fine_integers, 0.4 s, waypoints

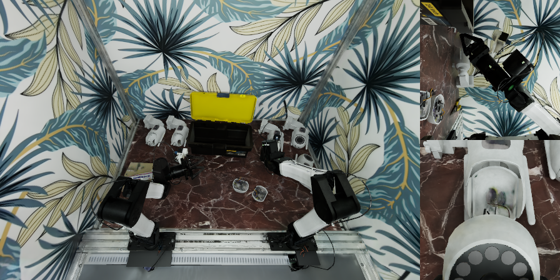R 405 -283 96, 70 -34 -63, -36 -93 11, 61. L 289 95 176, 34 -94 0, 0 0 100, 79. Camera -125 58 884, 62 0 -79, 0 -100 0
40531,-28309,9572,25947,-4146,12016,6147,28878,9458,17612,15555,2712,2657,7944

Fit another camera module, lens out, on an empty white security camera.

42631,-29548,7136,25511,-4437,12386,5034,28876,9453,17607,15556,2713,2654,8012
